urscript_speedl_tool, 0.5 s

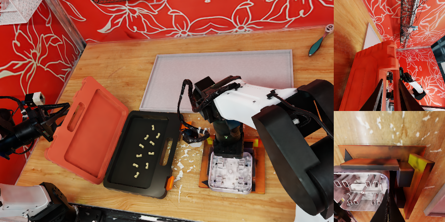R 3 659 323, 1 100 -1, 20 1 98, 2. L -423 509 434, 83 13 55, 18 -98 -5, 32. Camera 705, -21 79 58, 97 26 0

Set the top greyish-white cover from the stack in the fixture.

speedl(in_tool([-0.001, -0.001, 0.009, 0.04, 0.01, 0.01]), a=5) # right
rq_move(255) # right
speedl(in_tool([0.001, 0.000, 0.000, 0.00, 0.00, 0.01]), a=5) # left
rq_move(167) # left
